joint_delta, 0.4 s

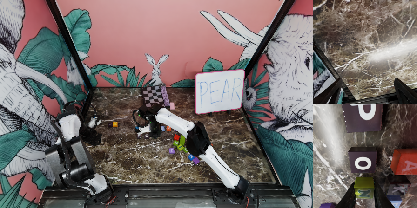R joints 50 153 144 -83 1 -40, 321 76 19, -2 -3 -100, 100 0 -2, 30. L joints 29 88 64 -62 3 47, 248 424 100, 8 -3 -100, -34 -94 0, 92. Camera -123 87 863, 64 -2 -77, -1 -100 2

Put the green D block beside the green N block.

R503476507486497504511 L500500500500500500501
